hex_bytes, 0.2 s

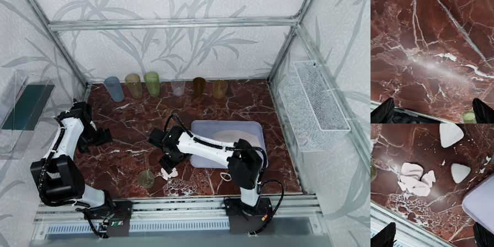R -43 852 307, 0 100 1, 75 -1 66, 94. L -395 838 379, 0 100 -1, 89 0 45, 94. Camera 963, -1 86 51, 100 1 0

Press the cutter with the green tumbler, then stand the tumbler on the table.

8B65E780B80481D70200A800800800800800800000
